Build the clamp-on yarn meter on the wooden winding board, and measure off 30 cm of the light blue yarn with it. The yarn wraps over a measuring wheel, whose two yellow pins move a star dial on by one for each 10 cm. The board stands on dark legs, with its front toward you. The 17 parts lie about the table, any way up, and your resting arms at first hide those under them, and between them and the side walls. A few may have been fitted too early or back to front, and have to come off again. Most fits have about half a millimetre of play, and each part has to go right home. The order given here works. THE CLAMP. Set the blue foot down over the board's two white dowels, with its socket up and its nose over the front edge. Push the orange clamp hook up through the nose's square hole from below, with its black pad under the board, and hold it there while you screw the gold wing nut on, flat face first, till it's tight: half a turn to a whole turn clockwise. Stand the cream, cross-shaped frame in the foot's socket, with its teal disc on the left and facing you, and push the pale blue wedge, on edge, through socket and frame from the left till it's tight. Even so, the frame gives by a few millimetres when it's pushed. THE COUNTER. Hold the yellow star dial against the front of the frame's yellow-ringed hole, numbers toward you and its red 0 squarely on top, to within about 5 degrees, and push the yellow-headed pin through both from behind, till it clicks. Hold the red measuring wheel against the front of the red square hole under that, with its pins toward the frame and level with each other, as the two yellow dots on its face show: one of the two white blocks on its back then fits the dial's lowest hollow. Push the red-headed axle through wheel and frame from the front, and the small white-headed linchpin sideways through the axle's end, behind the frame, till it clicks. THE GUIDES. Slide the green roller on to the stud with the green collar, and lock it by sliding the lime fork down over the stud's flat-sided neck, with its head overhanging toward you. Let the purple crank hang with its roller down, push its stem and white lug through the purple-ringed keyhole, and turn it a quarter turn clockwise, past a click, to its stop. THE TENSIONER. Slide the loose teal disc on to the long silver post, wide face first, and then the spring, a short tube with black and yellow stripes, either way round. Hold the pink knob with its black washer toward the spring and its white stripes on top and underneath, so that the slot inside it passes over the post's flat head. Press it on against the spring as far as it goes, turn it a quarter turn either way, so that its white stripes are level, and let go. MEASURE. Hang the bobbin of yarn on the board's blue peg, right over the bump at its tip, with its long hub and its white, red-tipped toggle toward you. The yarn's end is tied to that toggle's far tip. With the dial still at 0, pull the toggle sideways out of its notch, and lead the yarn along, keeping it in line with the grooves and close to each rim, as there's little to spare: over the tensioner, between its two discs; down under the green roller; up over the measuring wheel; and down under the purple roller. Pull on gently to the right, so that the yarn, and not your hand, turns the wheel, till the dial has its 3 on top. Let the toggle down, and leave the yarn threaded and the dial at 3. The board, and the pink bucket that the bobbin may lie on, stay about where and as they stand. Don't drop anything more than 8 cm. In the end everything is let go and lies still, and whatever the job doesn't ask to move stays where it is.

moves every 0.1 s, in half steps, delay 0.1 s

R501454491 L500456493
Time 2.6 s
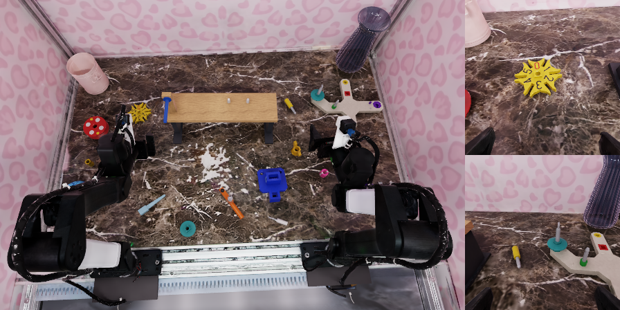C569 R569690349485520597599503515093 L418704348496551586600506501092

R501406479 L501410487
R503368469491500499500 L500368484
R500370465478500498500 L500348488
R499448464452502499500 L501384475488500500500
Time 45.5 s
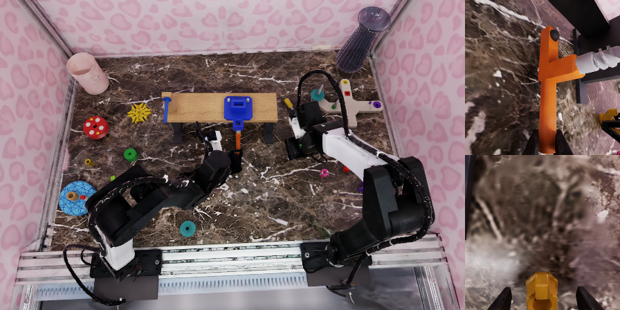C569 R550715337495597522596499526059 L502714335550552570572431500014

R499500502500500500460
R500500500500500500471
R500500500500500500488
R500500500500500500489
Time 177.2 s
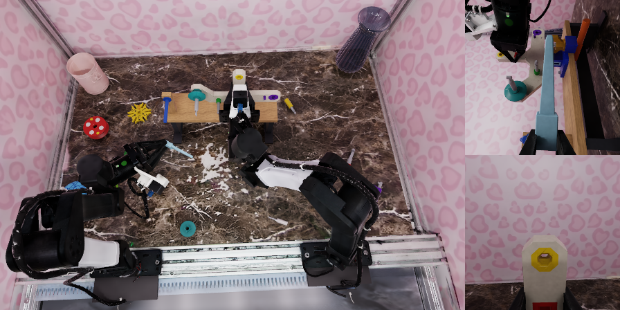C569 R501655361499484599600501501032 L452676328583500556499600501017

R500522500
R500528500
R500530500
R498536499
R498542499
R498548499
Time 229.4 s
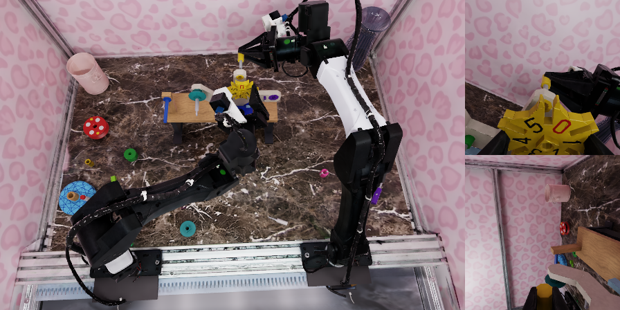C569 R502645379404526512526597500014 L501646351498498600587451501066

R493498484497492501490
R494500487497494501490
R495506490496496500490
R494510491496496500490
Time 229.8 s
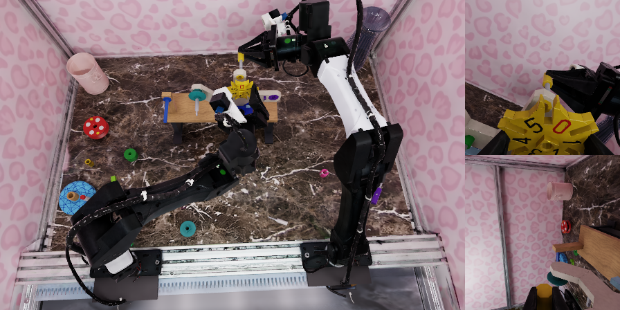C569 R502644378404525511525597502014 L502646351498498600587451501066

R494510491496496500490
R494510491
R495510492
R494510494
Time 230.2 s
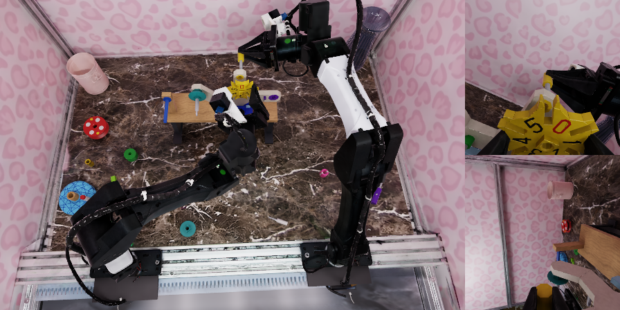C569 R502644377404525510525597501014 L502646351498498600587451501066

R496510495
R495508497
R497506498
R497506501
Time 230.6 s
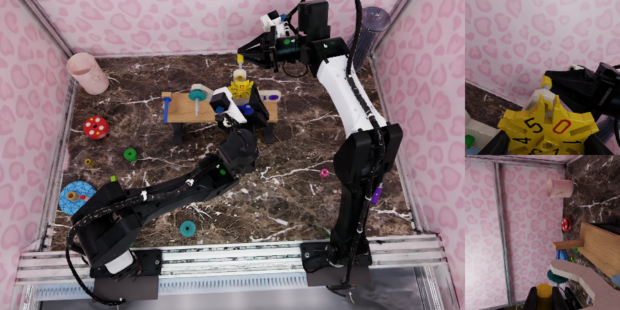C569 R501644377404525509525597501014 L502647351498498600587451501066

R497506501
R497506501
R499504502
hold
R503498502
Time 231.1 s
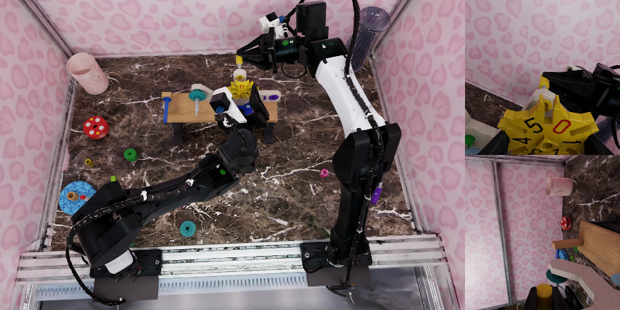C569 R501645376404525508526597500014 L502647351498498600587451501066

R503498502
R503496502
R503496502
R503496502
R503496502
R503498502
R503498502
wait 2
R501498498
R500498496
R501498494
R501500491
R501496491
R503494490
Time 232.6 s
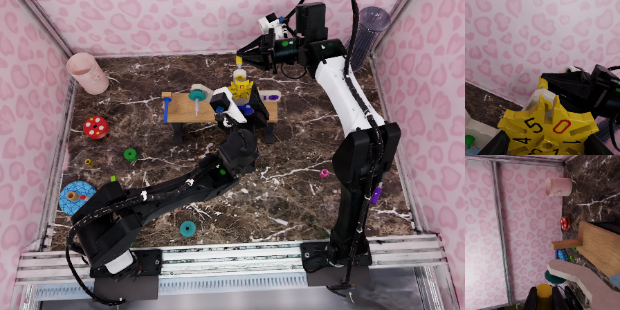C569 R501647377404525509525597500014 L502647351498498600587451501066

R503490490
R503488490
R503486490
R503486490
R503486490
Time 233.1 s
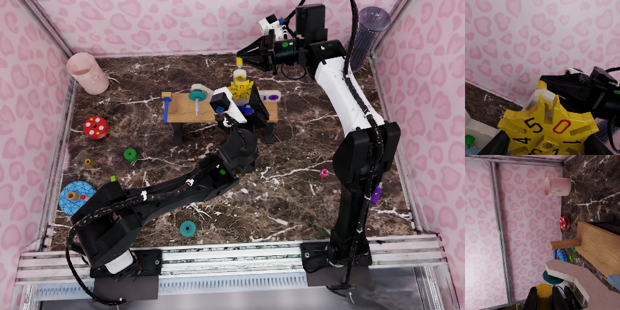C569 R501647377404526508526597499014 L502647351498498600587451501066

R502484492
R500484493
R500486493
R497490493
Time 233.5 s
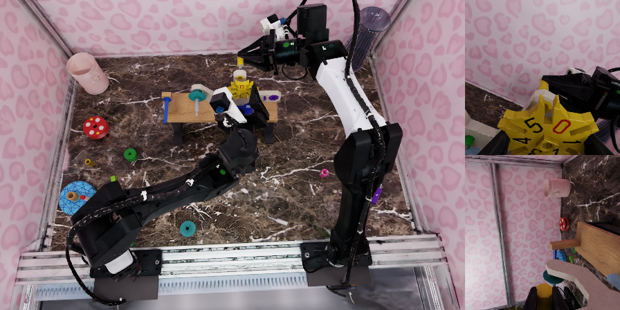C569 R502646376404526510526597500014 L502647351498498600587451501066

R497494493
R500500500500500500490
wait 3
R495496504
R491492506500496500490
R491492506
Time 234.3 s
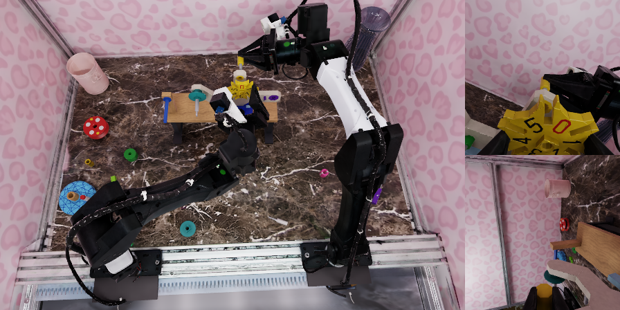C569 R502645376404526510526597500014 L502647351498498600587451501066

R492498509
R491522506496496500490
R492536509491498499490
R492536514492500498490
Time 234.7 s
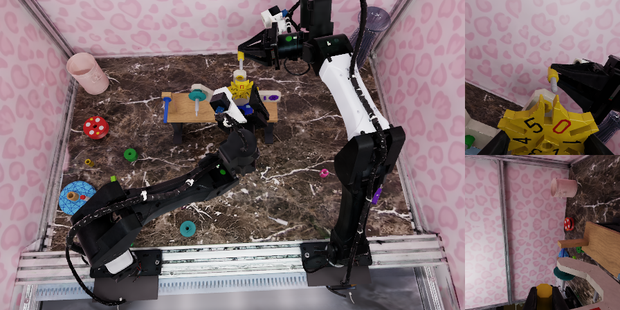C569 R502640375403524509525597504014 L502647351498498600587451501066

R492538516493500496490
R492536516493502496490
R494532513495502497490
R497532512496504495490
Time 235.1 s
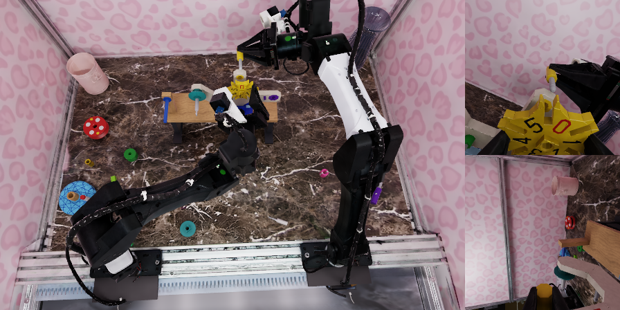C569 R501640376403523508524597503014 L502647351498498600587451501066

R497532512496504495490
R497530512496504495490
R498530511496504495490
R498528511496504495490
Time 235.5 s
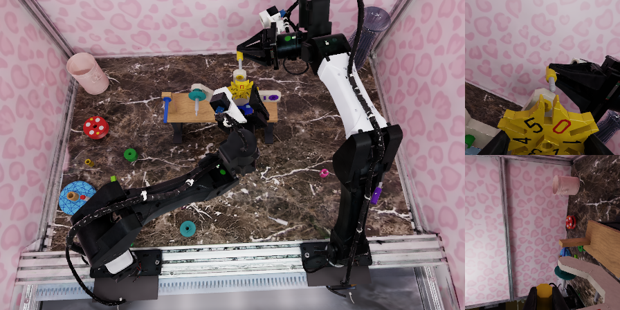C569 R501640376403523507523597503014 L502647351498498600587451501066

R498530511496504495490
R497534510496504495490
R495540511496504495490
R500500500500500500490
hold
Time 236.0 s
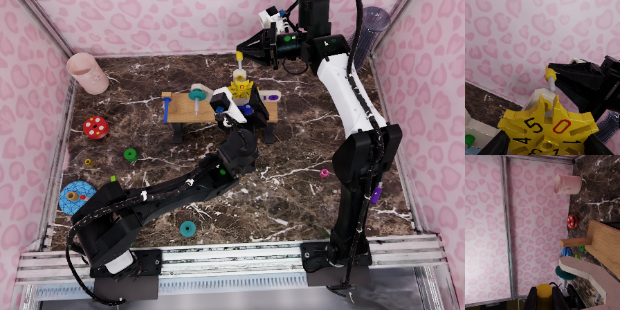C569 R501640376402521506522598504014 L502647351498498600587451501066

R500500500
R500498500
R502496501
R502496501
R502496501
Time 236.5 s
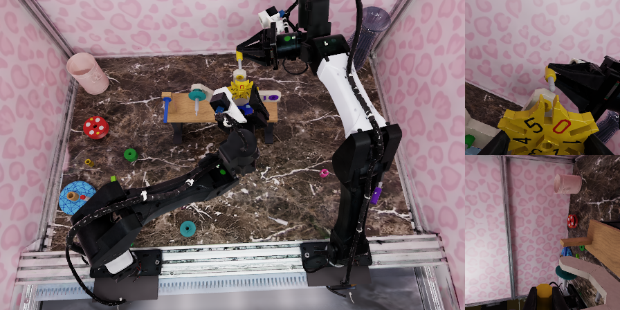C569 R501641376403522506522598503014 L502647351498498600587451501066

R503498511
R504500521502504497490
R504498521502504497490
R505494508502504497490
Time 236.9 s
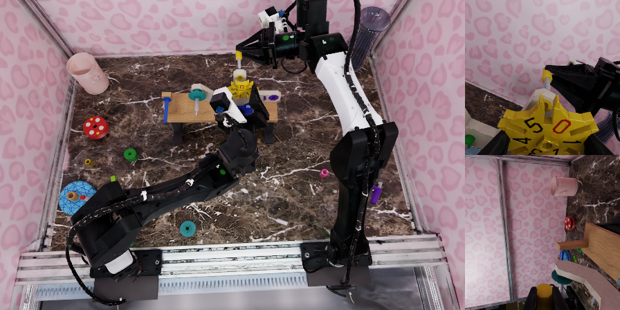C569 R500645379403525507525597500014 L502647351498498600587451501066

R508478495505502499490
R506466490509502501490
R506468490506502501490
R505472489
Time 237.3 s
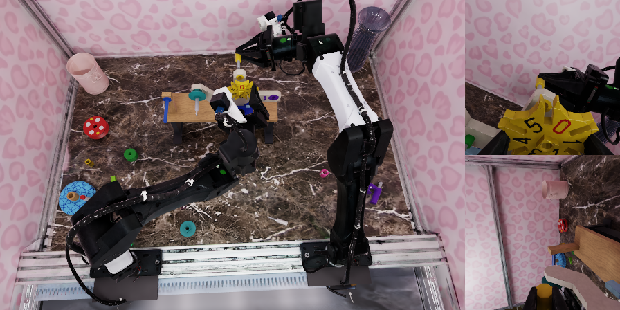C569 R500649380404528509528596497014 L502647351498498600587451501066

R505466489506502501490
R506458487510502503490
R507448488511500505490
R507444488510500506490
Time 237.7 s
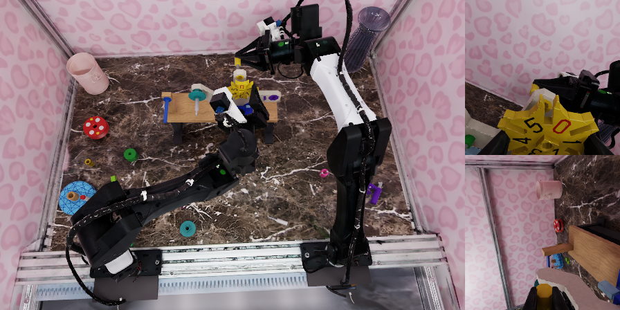C569 R500654380405530509530595494014 L502647351498498600587451501066

R507434488513500506490
R507432488513500506490
R508432486512500507490
R506434487512498507490
R507440488512498507490
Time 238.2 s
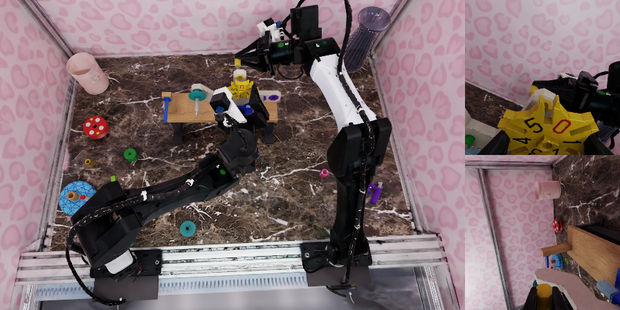C569 R500651380405530510529595495014 L502647351498498600587451501066

R505456491509498505490
R504480498
hold
R502510504
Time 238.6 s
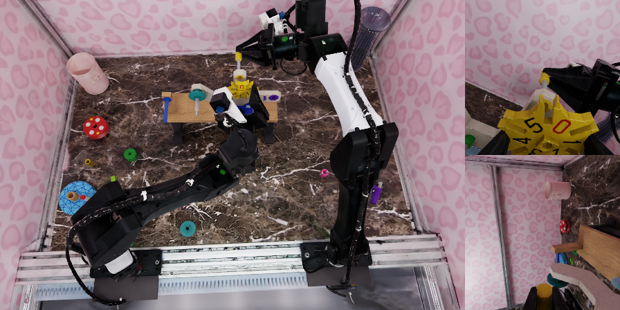C569 R500644378404527510527596500014 L502647351498498600587451501066

R501512503
R499512502
R499514502
R501512503
R501512503
R499512502
R499512502
R499512502
R501512503
R499512502
R499512502
R499510502
R501510503
R501508503
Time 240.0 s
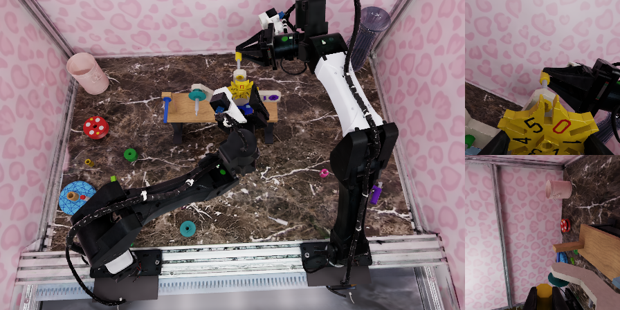C569 R500644378404527510527596500014 L502647351498498600587451501065

R499506502
hold
hold
hold
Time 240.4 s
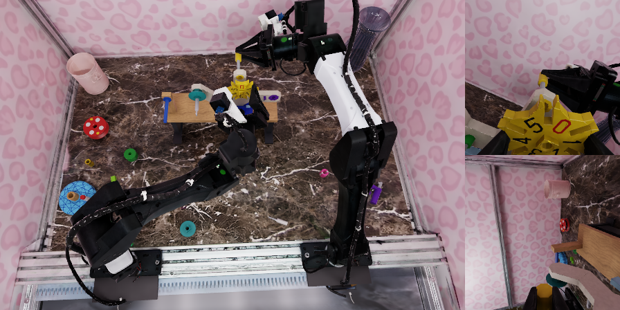C569 R500645379404527509527596499014 L502647351498498600587451501065

R502498497
R502496492
R503496488502500501490
R505488484
R504474486510500503490
R505454489513500506490
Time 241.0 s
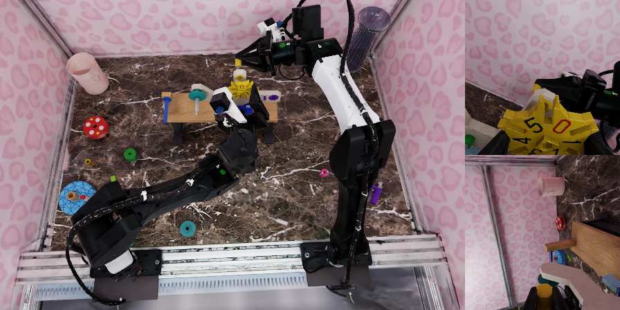C569 R500652378405529508529596493014 L502647351498498600587451501065

R503442488516500505490
R503440488516500505490
R504442486514500504490
R504444486513500506490
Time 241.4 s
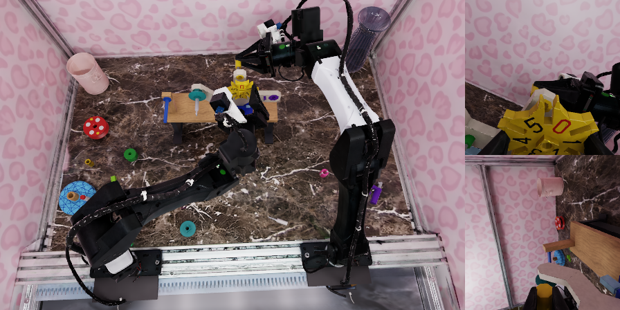C569 R500651378404528508528596495014 L502647351498498600587451501065

R505452489511500505490
R501470494508500502490
R498494499
R497506501
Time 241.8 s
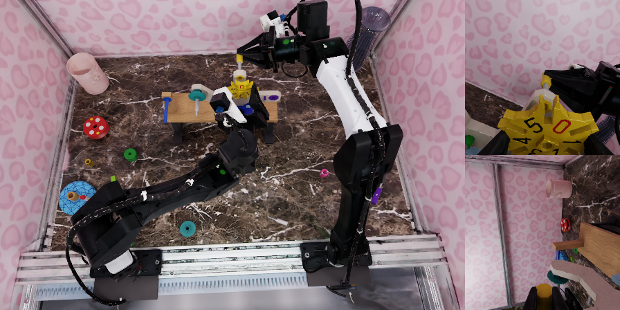C569 R501644377404526511526596501014 L502647351498498600587451501065

R499506502
R501506503
R500506500
R500506500
R499506502
R500506500
R500506500
R499506502
R499506502
R499504502
R501504503
R499504502
R499504502
R499504502
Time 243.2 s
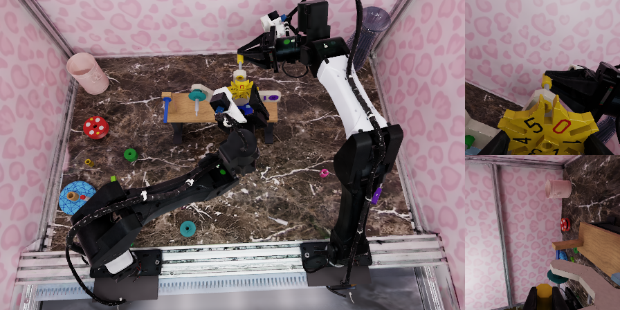C569 R501644377404526510526596500014 L502647351498498600587451501065

R499504502
R496508502500498500490
R493512500501494503490
R493512500
R496510500
R496506500
R497502501
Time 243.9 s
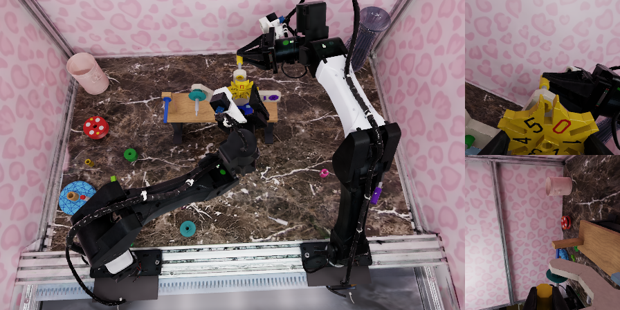C569 R501645376404525508525597499014 L502647351498498600587451501065

R497502501
R496504502
R496504502
R496504502
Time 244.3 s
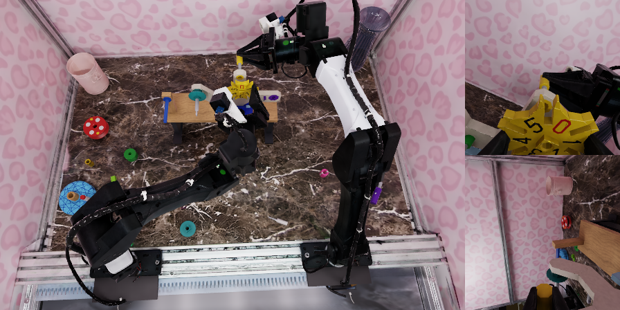C569 R501645377404525508525597500014 L502647351498498600587451501065

R497504501
R497504501
R497506501
R498506499
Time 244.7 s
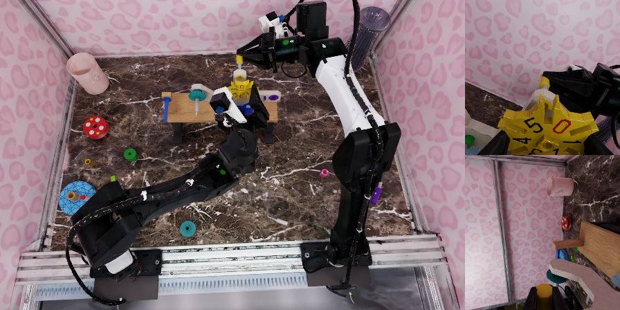C569 R501645377403525508525597501014 L502647351498498600587451501065

R498506499
R498504499
R500504500
R500504500
R502504501
R502504501
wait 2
R501502498
R501500494
R501500491
R502494489
R502484489
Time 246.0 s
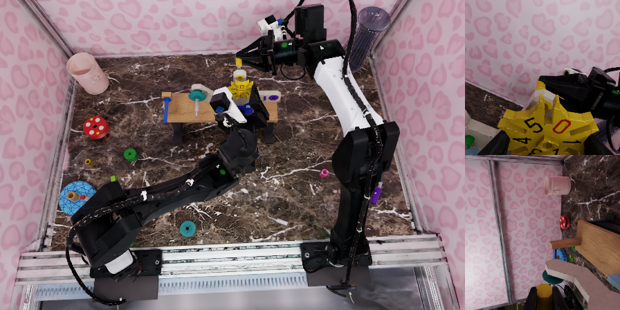C569 R501649377404526508526597498014 L502647351498498600587451501065

R502474489
R502470489
R502468489
R501470491
R501470491
R501472491
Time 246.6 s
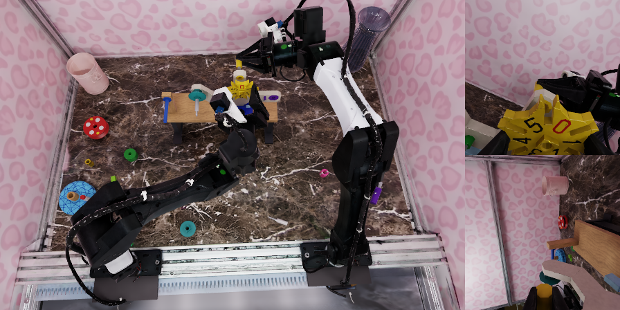C569 R501649377404526508526596499014 L502647351498498600587451501065

R499476490
R498484492
R500500500500500500490
R500500500
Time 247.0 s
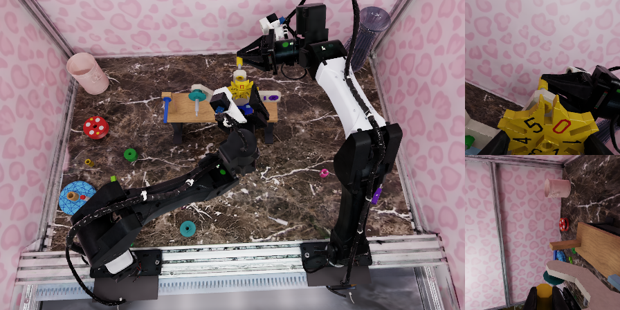C569 R501646376404526510526596501014 L502647351498498600587451501065

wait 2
R499496506
R497490512497498501490
R497490512
R496506514
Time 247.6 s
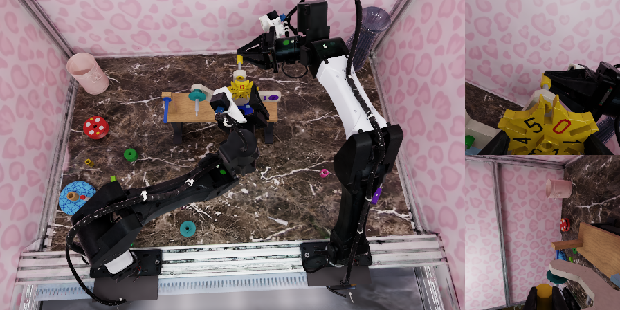C569 R501640376404525510525597504014 L502647351498498600587451501065

R497528512493498500490
R498542515489500498490
R499544518490502497490
R497544520490502497490
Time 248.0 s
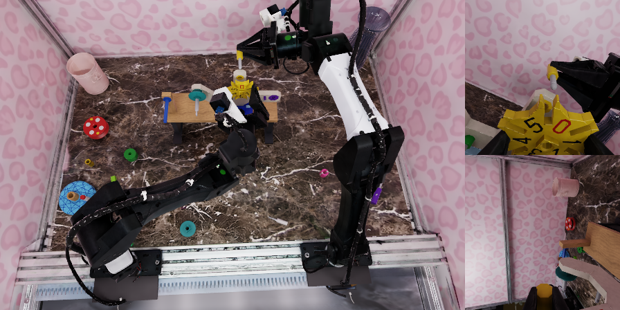C569 R501639376403524509524597505014 L502647351498498600587451501065

R497542520490502497490
R500534516492502498490
R501530514496504495490
R502528513496504495490
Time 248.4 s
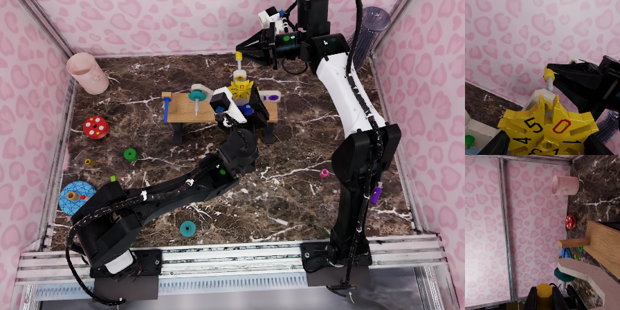C569 R500641376403523507523597502014 L502647351498498600587451501065

R502528513499504495490
R501526510499504495490
R502512504
R502486497
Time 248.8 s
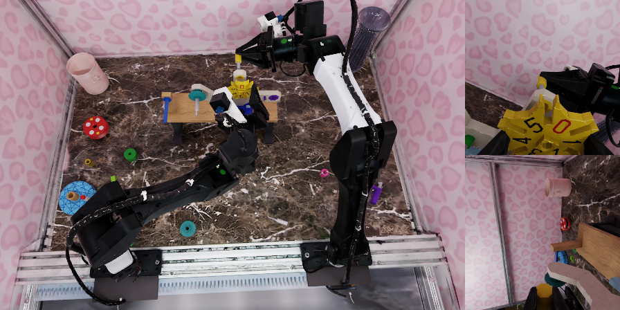C569 R500648379404527508527596498014 L502647351498498600587451501065

R501476494505500503490
R501476494505498503490
R501476494505498503490
R501474494505500503490
R501476494505498503490
R501476494505500503490
R501478494
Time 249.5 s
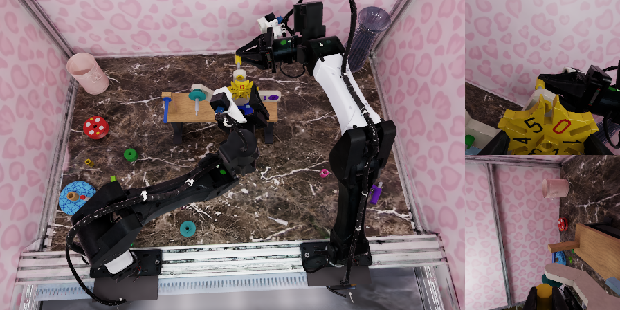C569 R500647378404527509527596499014 L502647351498498600587451501065

R501480494
R500490496
hold
R499512502
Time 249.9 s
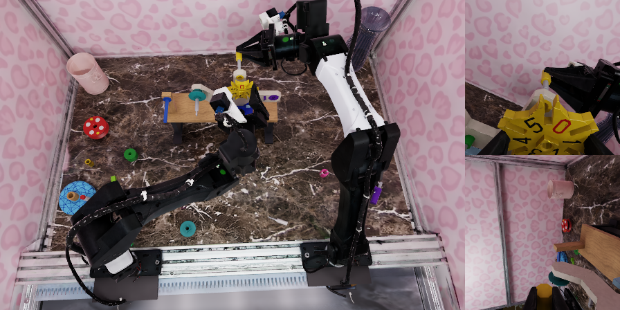C569 R501643378404525509525597502014 L502647351498498600587451501065

R499512502
R501508503
R501508503
R500510496
R501510491
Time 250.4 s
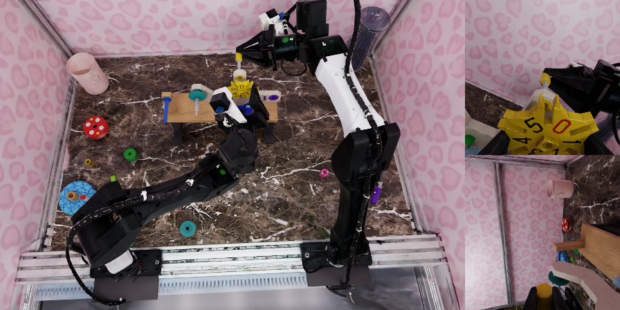C569 R501644378404525509525597501014 L502647351498498600587451501065

R502506489
R501490491
R501474494508500502490
R501472494508500502490
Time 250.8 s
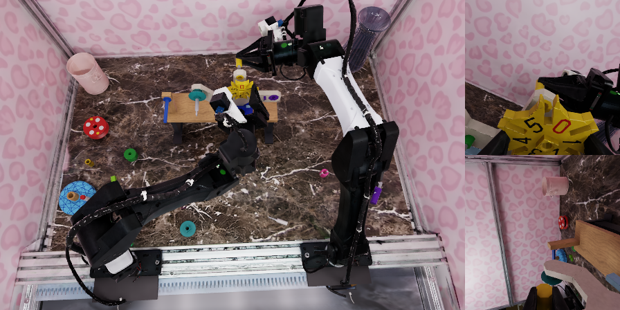C569 R501648377404526508526597498014 L502647351498498600587451501065

R500478496506500501490
R500484496
R500486496
R499490497
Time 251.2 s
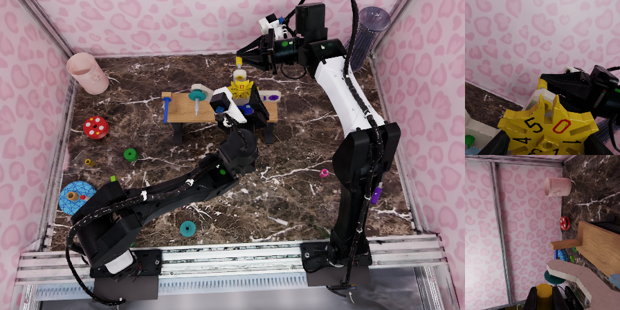C569 R501646377404526509526597499014 L502647351498498600587451501065

R499492497
hold
hold
hold
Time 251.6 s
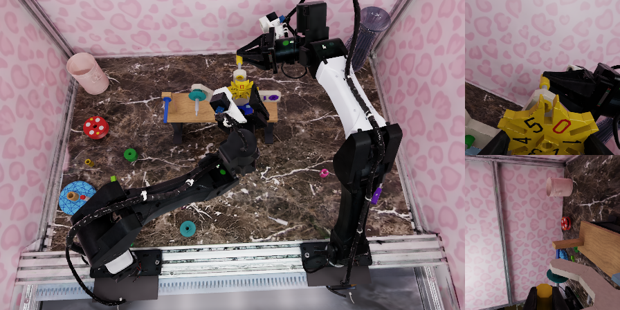C569 R501645376404525509526597500014 L502647351498498600587451501065

R498502499
R499502497
R499502495
R498502492
R500502493
R498500496
hold
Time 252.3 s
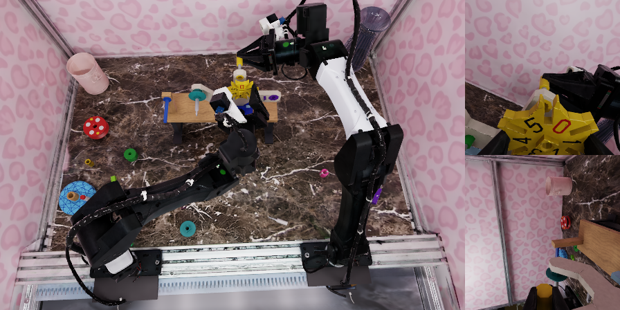C569 R501645375404526509526597500014 L502647351498498600587451501065

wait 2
R497498493498498499490
R496498488497496501490
R495498481495494501490
R493496477495494501490
R493496473495494501490
R493496470496494502490
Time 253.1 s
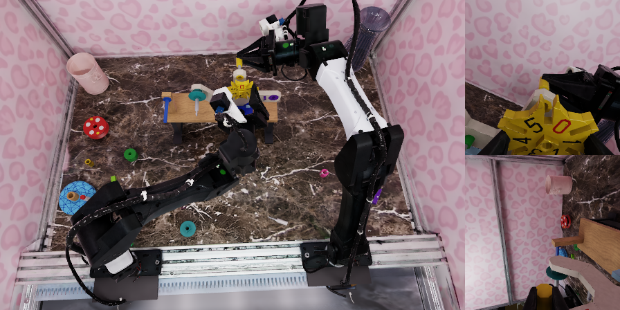C569 R501645374404526508526597499014 L502647351498498600587451501065

R494494468495494504490
R493494470498494503490
R492494474498494503490
R492494474498494503490
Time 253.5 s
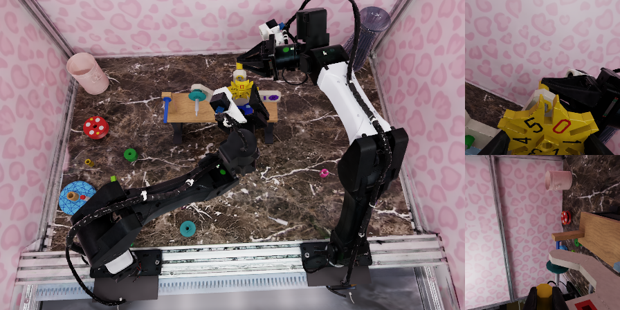C569 R501646370404526507526597498014 L502647351498498600587451501065

R493494473498494503490
R493494470498494503490
R491494476498494503490
R492494479496494502490
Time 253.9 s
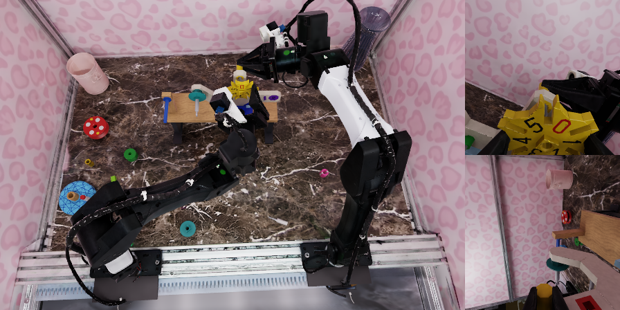C569 R501645369404525508525597500014 L502647351498498600587451501065

R492494479493492503490
R492494479493492503490
R492494479493492503490
R492494479493492503490
R492494479493492503490
R492496479495492501490
R494494480495492501490 L499500506497502501490
R493496481495492501490 L497500512497504501490
R493494481496492502490 L496500514
R493494481496492502490 L496498518497506498490
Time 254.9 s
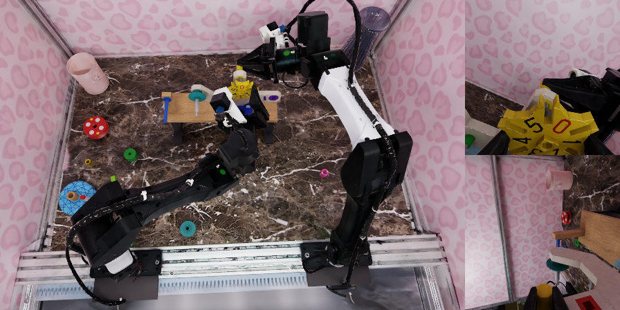C569 R501645369404525508525597499014 L501647351499500600588452501065

R493494481496492502490 L496496521497506498490
R493494481496492502490 L499494521497508498490
R493494481496492502490 L501490514499506497490
R493494481496492502490 L502492508
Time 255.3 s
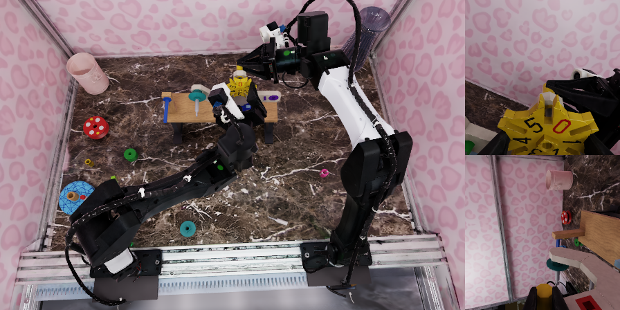C569 R501645369404525508525597499014 L500648354500501600588452500065

R493494481496492502490 L502490504
R493496481496492502490 L501490503
R493494481496492502490 L501490503
R493496481496492502490 L501490503
